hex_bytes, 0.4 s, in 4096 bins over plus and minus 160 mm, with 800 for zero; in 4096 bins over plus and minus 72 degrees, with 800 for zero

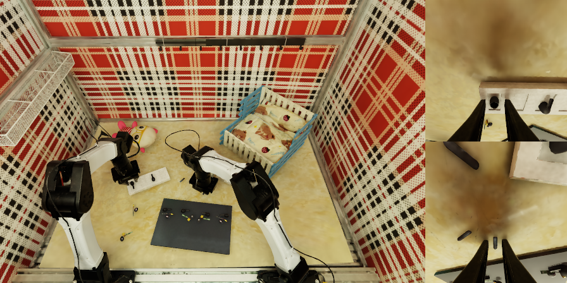R -39 872 450, 0 100 0, 90 0 -43, 21. L -349 849 485, 0 100 0, 90 0 43, 29. Camera 885, 0 77 64, 100 0 0

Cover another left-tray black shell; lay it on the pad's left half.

8007EE7F68058017FFD2380B8077F88037F9800B9C
